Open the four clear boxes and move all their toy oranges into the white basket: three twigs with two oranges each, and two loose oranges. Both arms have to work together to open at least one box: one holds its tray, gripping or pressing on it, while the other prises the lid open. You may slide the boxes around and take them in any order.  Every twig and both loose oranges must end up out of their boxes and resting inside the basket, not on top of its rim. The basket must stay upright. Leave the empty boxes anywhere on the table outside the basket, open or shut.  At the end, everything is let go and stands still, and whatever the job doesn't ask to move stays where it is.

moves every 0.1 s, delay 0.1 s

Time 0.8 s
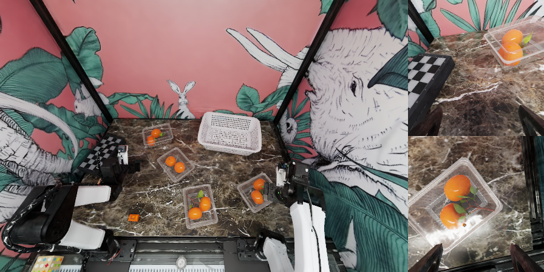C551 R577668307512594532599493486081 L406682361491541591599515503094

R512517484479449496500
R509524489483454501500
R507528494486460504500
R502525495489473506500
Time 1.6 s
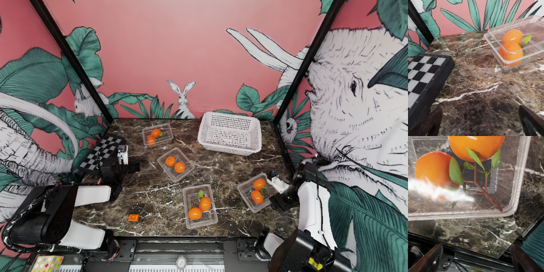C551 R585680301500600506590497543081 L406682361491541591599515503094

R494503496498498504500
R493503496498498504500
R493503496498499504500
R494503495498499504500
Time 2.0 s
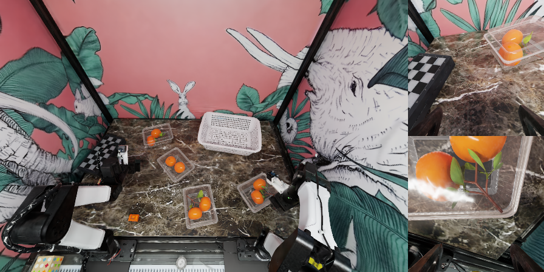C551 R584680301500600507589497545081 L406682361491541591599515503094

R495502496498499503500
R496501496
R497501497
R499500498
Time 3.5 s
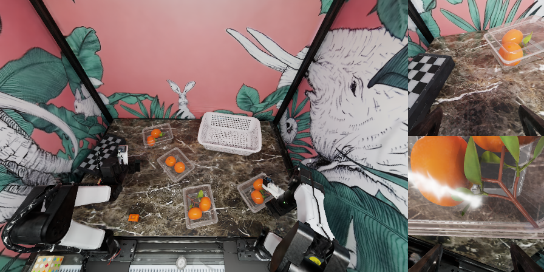C551 R582689298494600501589504546081 L406682361491541591599515503094

R501504521504499497500
R498501527503494498500
R497500532502491498500
R496497540503487498500
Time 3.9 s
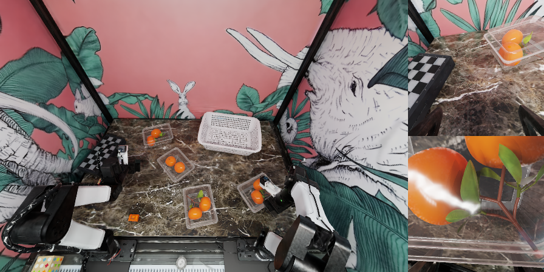C551 R580691302495600502586504551081 L406682361491541591599515503094

R495496545504484497500
R492496545504482497500
R490496544504481498500
R491496536504484498500
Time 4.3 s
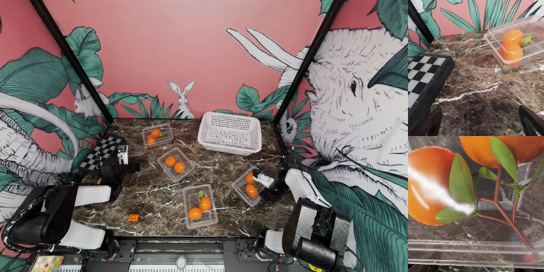C551 R577691313495600501576504565081 L406682361491541591599515503094

R493497529504487498500
R496497519504492498500
R499497514503495499500
R501497511503497499500
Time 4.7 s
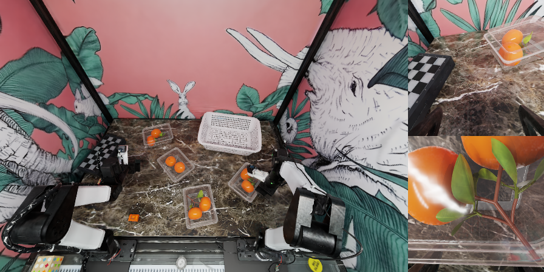C551 R575691319495600501568503574081 L406682361491541591599515503094

R501497510503498499500
R501498509503499499500
R501498509
R501498508
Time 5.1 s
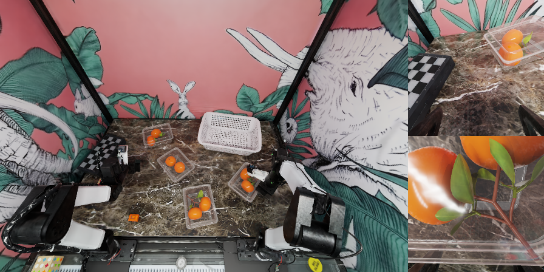C551 R575691320495600502567502575081 L406682361491541591599515503094

R501498506
R500499503
hold
hold
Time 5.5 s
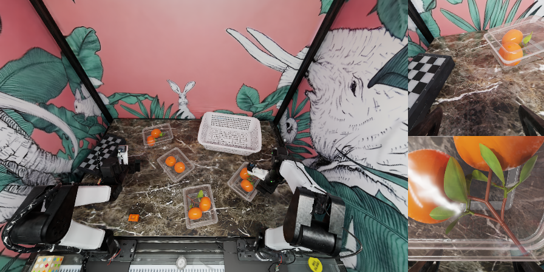C551 R575690322496600504566500575081 L406682361491541591599515503094

hold
hold
R502498498 L505500499498501498460
R503495497 L510501498496503496460
R502488494500498503500 L527495497493508491460
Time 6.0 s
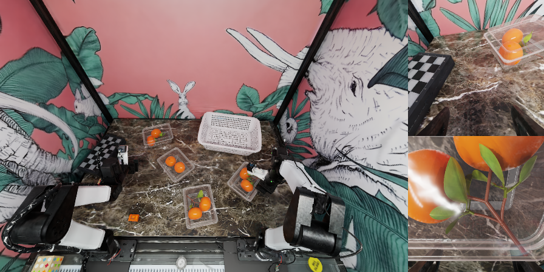C551 R575690322496600504566500575081 L406683360491542590599514503066

R500482491501496506500 L544485499491513487460
R490478491510492521500 L565473503490519487460
R480476493520489534500 L576469506488523488474
R480480491531490542460 L583474500485525492491
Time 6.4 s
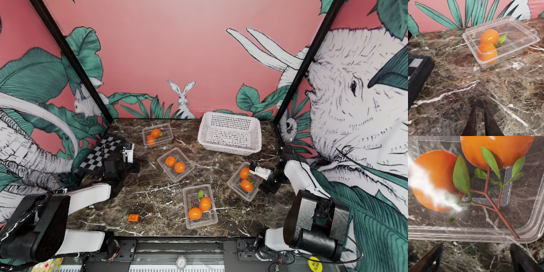C551 R576686322486599509564502577081 L419678361507549587599506489005

R480485487539492544460 L584480494482526496500
R480492485541495539460 L584486487480527500500
R480493490542498532460 L584492484479527503500
R480497493530501523469 L583501479478528507500
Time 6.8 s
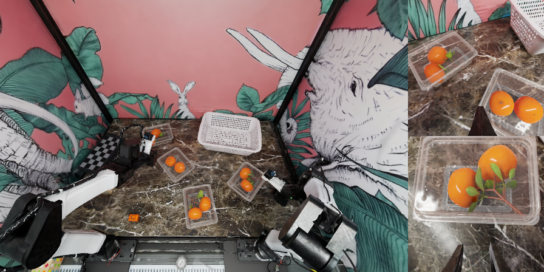C551 R574685316451579538564503577020 L448668361533558575592499461000

R483501492518503517493 L582507475478528510500
R488500496510502510500 L581509473480529512500
R491498498505501507500 L580510472482528513500
R493497499503501505500 L578512471485528514500
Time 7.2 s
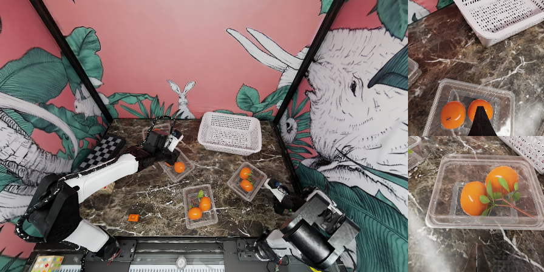C551 R571686314441563551565499576000 L477668357546572551577496436000

R494498498502501505500 L577515471486527514500
R494498498501501504500 L575517472489526513500
R494498497501502505500 L574519473491525512500
R494499497500502504500 L573522474494524510500
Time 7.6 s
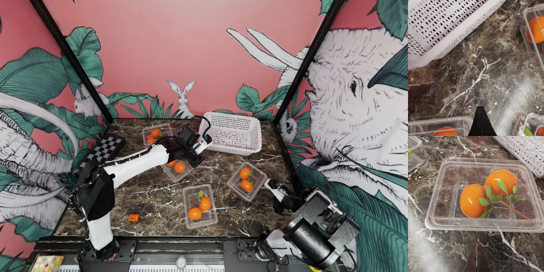C551 R570686314441561553565498576000 L505671350549582529557496418000

R496499497500501503500 L573523477496523509500
R497499498 L565521482499519505500
R498499499 L557517486501515502500
L534511490501510501500
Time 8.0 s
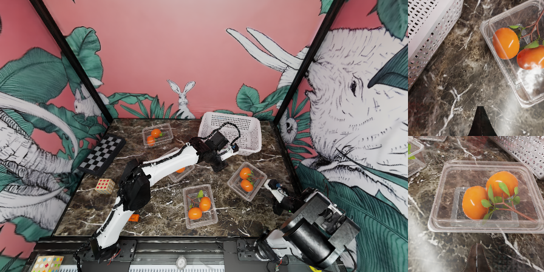C551 R569686314440559554566499575000 L530678345549585518537498407000

L519505494500506500500
L506501496500504500500
L503500498
L502500499
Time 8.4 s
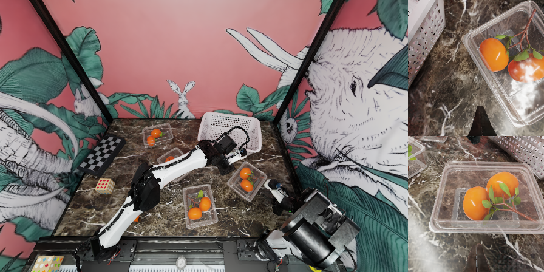C551 R569685313439559553566500575000 L537680343550585516532499405000

L502500499
L502500499
L502500499
L502500499
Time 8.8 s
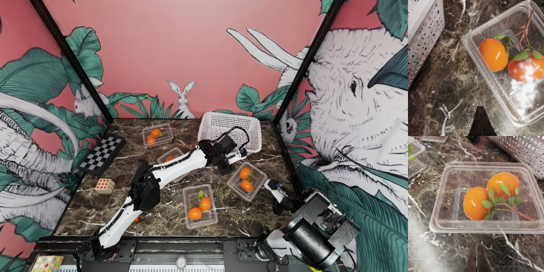C551 R569685313439559554566499575000 L537680343550585516531500405000

L502501499
L501502499
L500503499
hold
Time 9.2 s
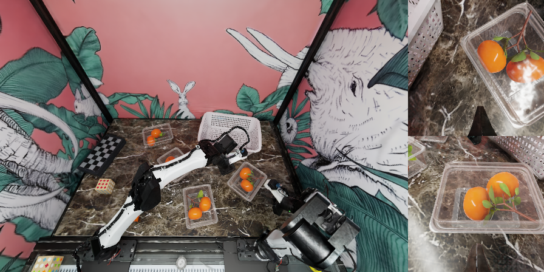C551 R569685313439559554566499575000 L537680343551585515530499405000

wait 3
L500501500
R500502501 L500503500
R497506502 L502512500
R495510504499501500500 L503521499
R495512506 L504529499499499501500
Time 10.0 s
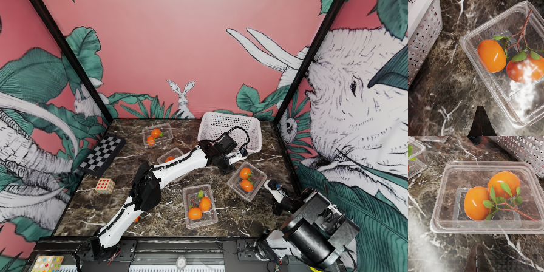C551 R568686313439559553566501575000 L538681343551585515530499405000

R497511508 L504535498
R501507508 L505528499
R503504507 L504520498
R504502506 L503510498
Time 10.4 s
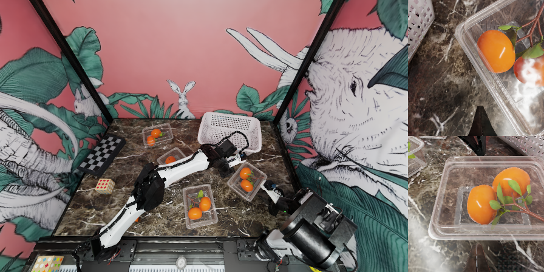C551 R566689314439560552566502575000 L538689343549586514530498405000

R502501505 L502505498
R501501504 L501505497
R501500504 L501505497
R501500503 L500505497
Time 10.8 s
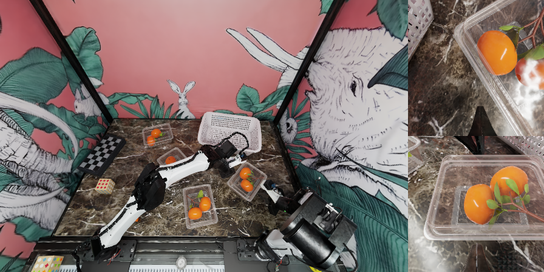C551 R566690314440560553567501575000 L539690343550585514530499405000

R501500502 L500503498
hold
L500498501
L499498501
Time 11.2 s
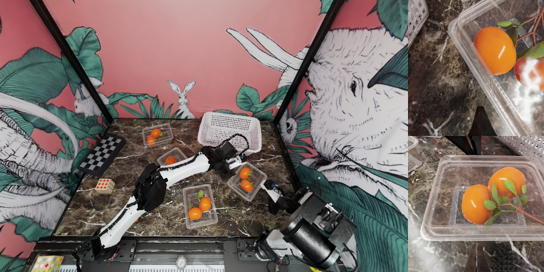C551 R567690315440560554567500574000 L539691342550586514530498405000

L499499501
L499498501
L500496501
L500496501
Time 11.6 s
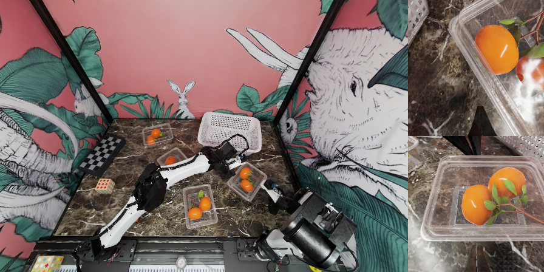C551 R567690315440559554567500574000 L539692342549586514531498405000

L500496501
L500496501
L501496500
L502497499
L506498496
L510499492
L513500490
L514501490
L510502494
L506506498
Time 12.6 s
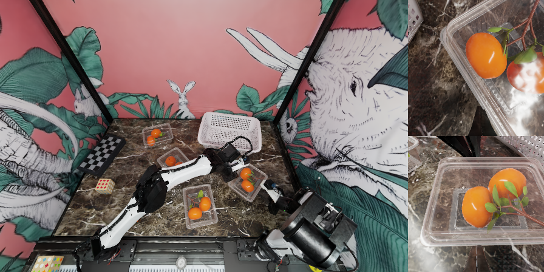C551 R567690315440559554567500574000 L542690339550585515530499405000

R500499500 L504508498
R500498501 L504509497
R499497501 L504510496
R499495501 L504510496
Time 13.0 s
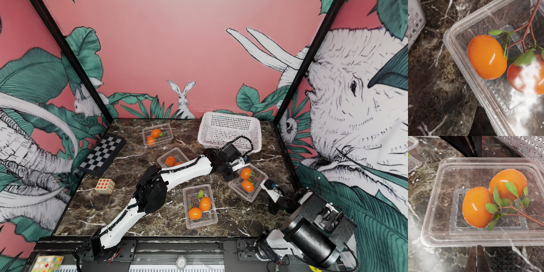C551 R567690315440559554567500574000 L542690340550585516531499405000

R498493502 L505509496
R498491502 L504507494
R498490503 L504504493
R499490503 L504502492498503500500
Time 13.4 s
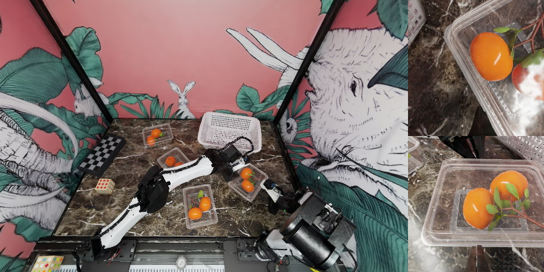C551 R566689315440559553567500575000 L542692341549585517533500405000

R499488503 L505502491498503500500
R499486503 L506501490498503499500
R498487502 L506501490498503499500
R498488502 L506501490498503499500
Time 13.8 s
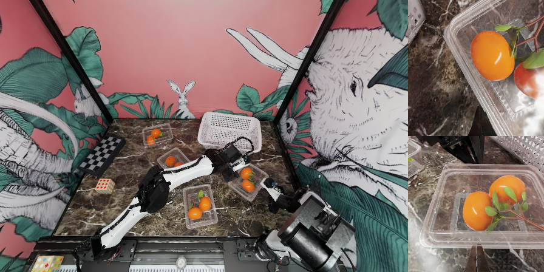C551 R566687316440559553566500575000 L543692340549586517532500405000

R499492501 L502501496
R500494502 L498501503
R501495502 L497500506
R501495502 L497500506
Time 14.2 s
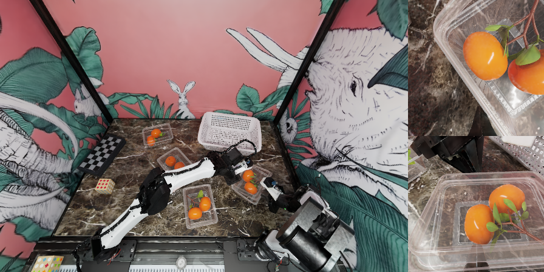C551 R565686315439559553566501575000 L545692336550586514529499404000

R501495502 L497500505
R502495503 L498500503
R502496502 L498500504
R501497502 L498500504
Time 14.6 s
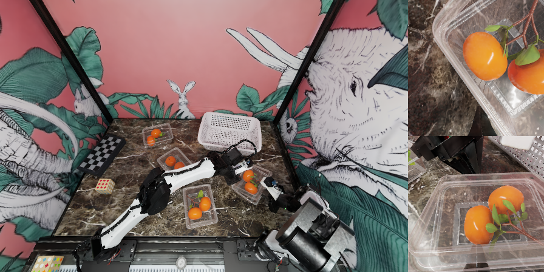C551 R566685316440559553566501575000 L545692336550586514529498404000

L498500503
L498500502
hold
hold
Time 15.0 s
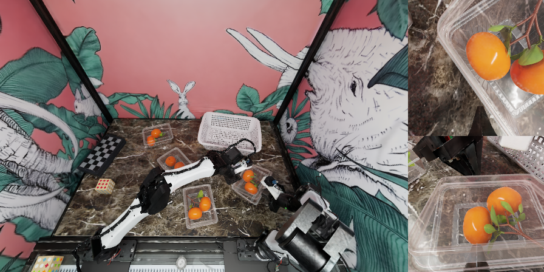C551 R566684316440559554567500574000 L545692337550585514530498405000

hold
L499500499498499497500
L500500497495498493500
R500499500 L500499494488496485500
L503489492483494476500
R499491502 L510472495487494475500
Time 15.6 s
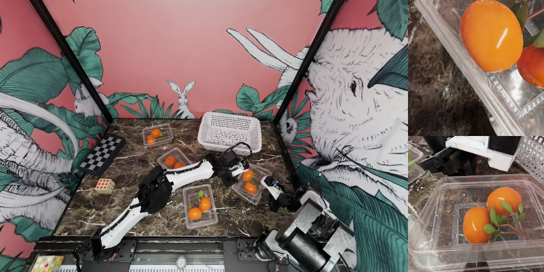C551 R566684316440559554567500574000 L542700335552585507532489406000

R498483503500500501500 L516466496492496478500
R493470508501499502500 L520467496497498483500
R488463511501499503500 L517469495500500488500
R480461516500499505500 L511469496501500491500
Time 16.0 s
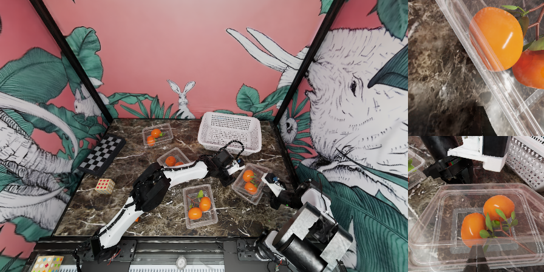C551 R565678318440559554565498576000 L543699335563578502534474410000

R476463520499500506500 L506469498501500493500
R473471525498501506500 L494455504497496492500
R473477529499503506500 L483440508492492490500
R475484534500504505500 L460432520489480490500
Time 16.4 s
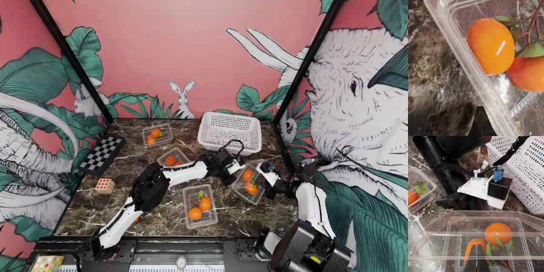C551 R556667324435556551561499579000 L544696335566575501535471411000

R477488538502504504500 L441432532488469491500
R478494542503505502500 L438461517490472497500
R479499544504505501500 L446489498492478502500
R484506541503506500500 L468504488495488503500
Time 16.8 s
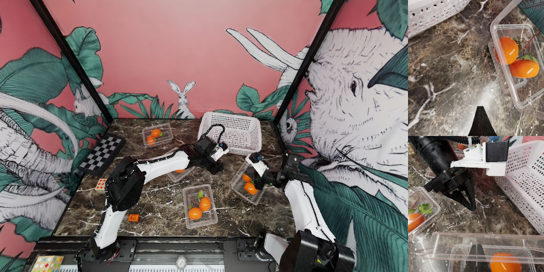C551 R544663332430552548558504581000 L525681343567573510555460426000

R488512538503506500500 L484506486497494503500
R496512530504507499500 L497495495501497499500
R500509523504506498500 L501487498503498498500
R505505517505506497500 L502486498504499497500
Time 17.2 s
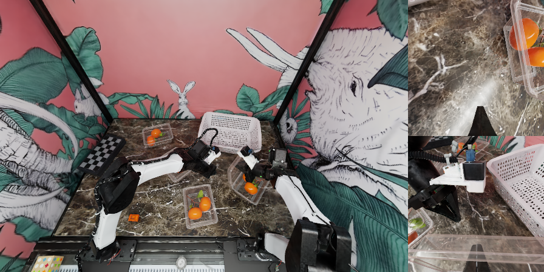C551 R537665339429551548559506581000 L518686340563577509561458433000

R506504513504504497500 L502486498504499498500
R506505510503504497500 L502486497503499498500
R506506508503503497500 L502485497503499498500
R506506508503503496500 L502486497503500497500
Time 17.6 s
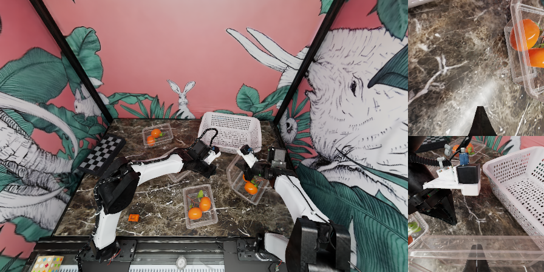C551 R537664341429550550560505580000 L518686340563577510562459433000

R506506508503503496500 L502490499502500498500
R505506506502502497500 L501496500
R503504504502502498500
R502501503 L500502500
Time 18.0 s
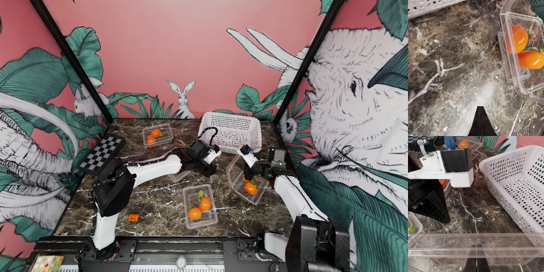C551 R538666343432551552562502578000 L519682339564575512561459432000

L500502500
R500498501 L500502500
L500502500
L500502500
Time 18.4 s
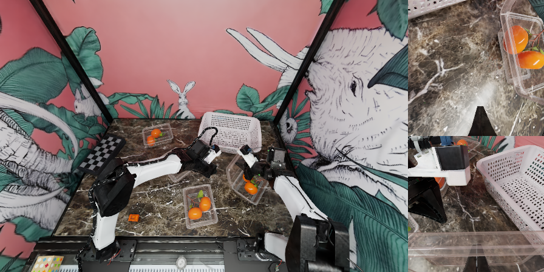C551 R539666343433551554563501578000 L519682339564575513561459432000

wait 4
R502497497
R505495495
R511493487497501501500
R516490480494502501500
R523495476481514503500
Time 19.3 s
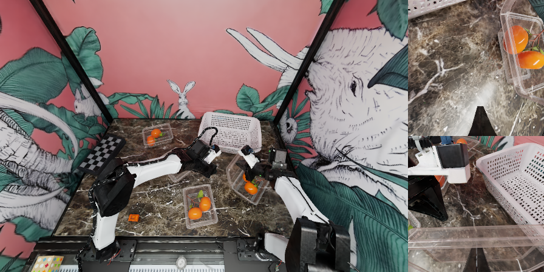C551 R541666342434552554564503576000 L519682339564575513561459432000

R525500476470526505500
R527507474462538505540
R530513472457547505540
R533516471457553504540
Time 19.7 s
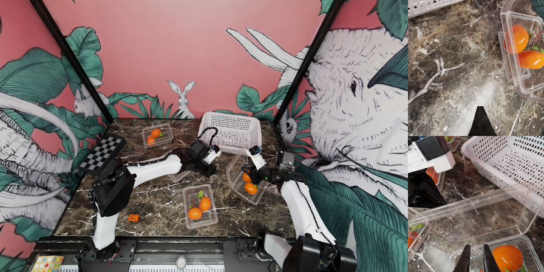C551 R548665335445563555580521556027 L519682339564576512561459432000

R534516472459557502531
R532517473462559498523
R532516474465560495508
R530515478471560489500
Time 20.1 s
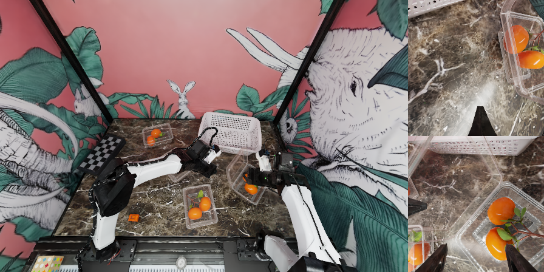C551 R555670328471583547594533499069 L519683339564576512561459432000

R528514480476559485500
R521515484482552480500
R519514487487547477500
R510511491492532478500
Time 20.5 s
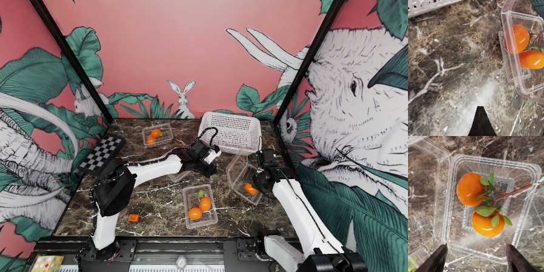C551 R557676323501595531585515450069 L519683339564576512561459432000

R504508495495520482500
R504502497498511487500
R507498500499507491500
R509495501500505494500
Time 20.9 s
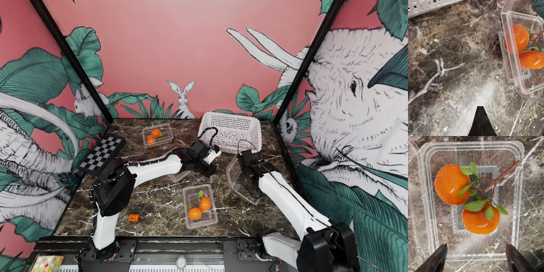C551 R555680321519596522576500435069 L519683339564576512561459432000

R509495501500503495500
R508496500499502495500
R507496500499502495500
R507496500499501495500
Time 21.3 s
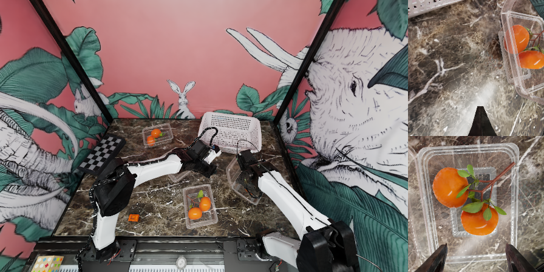C551 R556680321521595522575499433069 L519683339564576512561459432000

R506497500499501496500
R504498499
R502499499
hold
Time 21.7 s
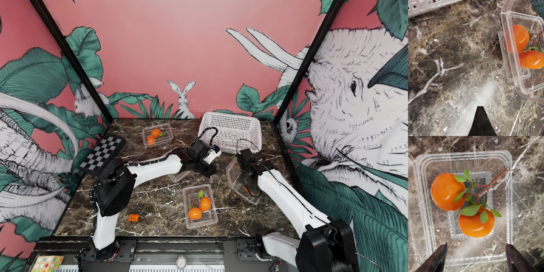C551 R557679321525594522574496433069 L519683339564576512561459432000

hold
hold
hold
R498504501499500500500
R497507501498500500500
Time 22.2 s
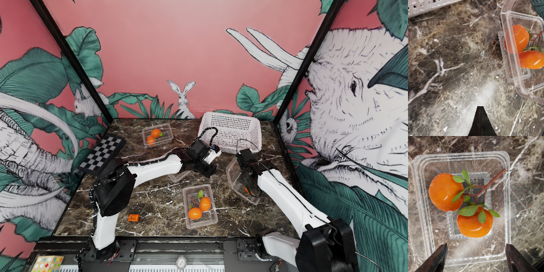C551 R558679321525594521574495432069 L519683339564576512561459432000

R499520503497501499500
R501531505497501499500
R506540506
R510545506
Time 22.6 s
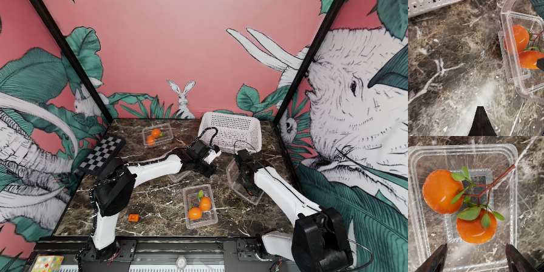C551 R557685322527595517573491433069 L519683339564576512561459432000

R508533507501500501495
R505521509503499501495
R501510508503498502494
R501507503502498501494
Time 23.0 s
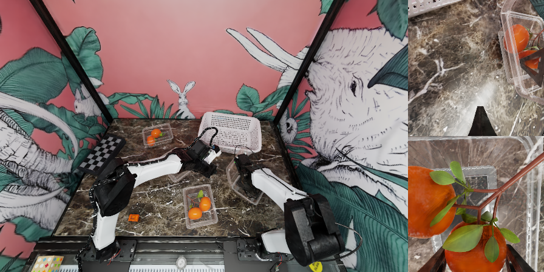C551 R559694323528595516572490431065 L519683339564576512561459432000

R501507500500498501494
R501507497499499501494
R501507497499499501494
R501507496499499501494
